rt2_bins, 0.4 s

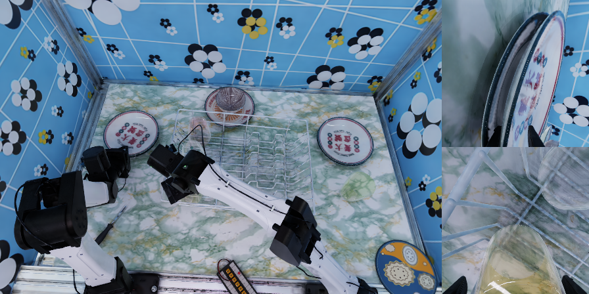R 277 147 104, 22 14 -96, 54 -84 1, 80. L 416 382 36, 84 -1 -54, 54 1 84, 23. Camera 10 39 865, 47 1 -88, 5 -100 1

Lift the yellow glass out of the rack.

0 128 128 123 128 128 128 31 128 128 131 127 139 127 190
